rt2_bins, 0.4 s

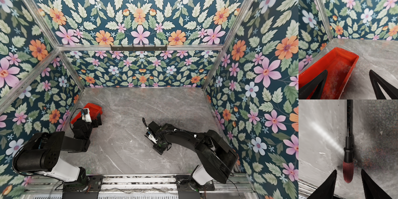R 183 -133 22, -1 0 -100, 76 -65 0, 53. L 382 344 99, 95 14 -27, 14 -99 -3, 94. Camera -51 -56 804, 63 0 -77, -1 -100 0

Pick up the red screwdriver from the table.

0 128 127 128 128 128 128 124 128 128 128 128 128 128 0
